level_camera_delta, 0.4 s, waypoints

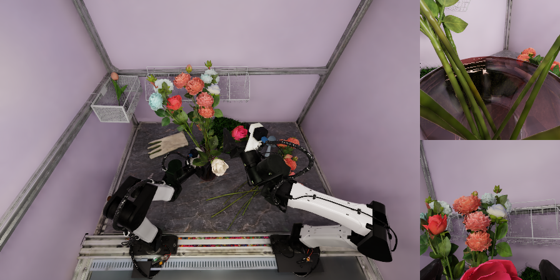R 92 443 407, -33 -25 91, 91 17 38, 90. L -20 709 466, 75 6 66, 67 -1 -75, 66. Camera 880, 0 78 63, 100 0 0

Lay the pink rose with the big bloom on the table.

R496506504498499500482 L499500501501500500497
